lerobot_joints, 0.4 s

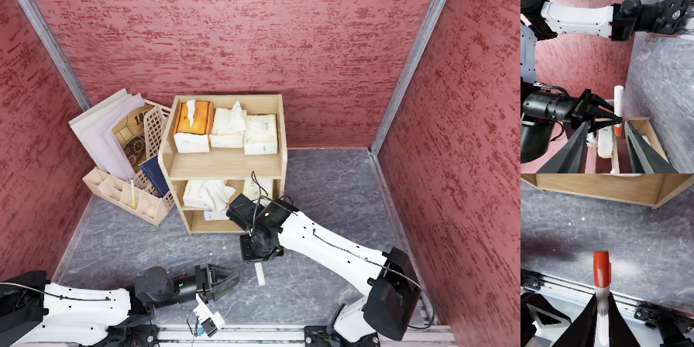R joints 52 84 74 -69 -2 41, 175 -73 172, 9 16 -98, 21 -97 -14, 16. L joints -67 68 9 59 9 90, 110 -18 194, 25 -97 -2, 0 2 -100, 50. Camera -139 -87 905, 64 1 -77, 1 -100 0
{"right_j1.pos": 52.4, "right_j2.pos": 83.6, "right_j3.pos": 73.7, "right_j4.pos": -69.4, "right_j5.pos": -2.2, "right_j6.pos": 40.8, "right_grip.pos": 17, "left_j1.pos": -66.7, "left_j2.pos": 68.0, "left_j3.pos": 9.0, "left_j4.pos": 58.7, "left_j5.pos": 8.8, "left_j6.pos": 90.4, "left_grip.pos": 53}

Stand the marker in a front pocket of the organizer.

{"right_j1.pos": 53.3, "right_j2.pos": 82.4, "right_j3.pos": 76.1, "right_j4.pos": -69.6, "right_j5.pos": -3.3, "right_j6.pos": 40.2, "right_grip.pos": 13, "left_j1.pos": -66.7, "left_j2.pos": 68.0, "left_j3.pos": 9.0, "left_j4.pos": 58.7, "left_j5.pos": 8.8, "left_j6.pos": 90.4, "left_grip.pos": 54}
